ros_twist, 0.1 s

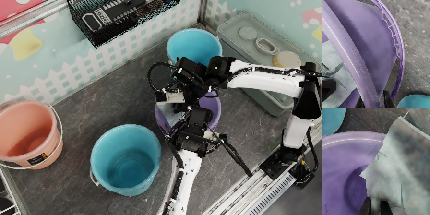R 348 -53 167, 28 32 -90, 86 -50 9, 9. L 252 -14 162, 42 -34 -84, -65 54 -54, 13. Camera 7 286 962, 41 -32 -86, -62 -79 0

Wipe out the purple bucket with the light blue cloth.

right_twist: {linear: {x: -0.118, y: 0.006, z: -0.011}, angular: {x: -0.03, y: 0.07, z: 0.01}}
right_gripper: {position: 0.000}
left_twist: {linear: {x: 0.000, y: 0.000, z: 0.000}, angular: {x: 0.00, y: 0.00, z: 0.00}}
left_gripper: {position: 0.000}
